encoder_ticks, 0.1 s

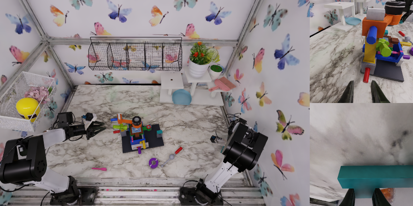R joints -36 105 58 -42 16 -92, 218 -519 16, -14 -23 -96, 82 -57 2, 24. L joints 11 89 39 -4 66 51, 318 212 132, 40 -85 -34, -90 -43 0, 29. Camera -125 -75 881, 63 -1 -77, 0 -100 1
1636,3242,2711,1569,2236,1000,24,2171,3063,2492,2003,2795,2633,29

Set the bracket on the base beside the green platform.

1636,3239,2714,1556,2233,999,0,2168,3061,2498,1996,2795,2634,29
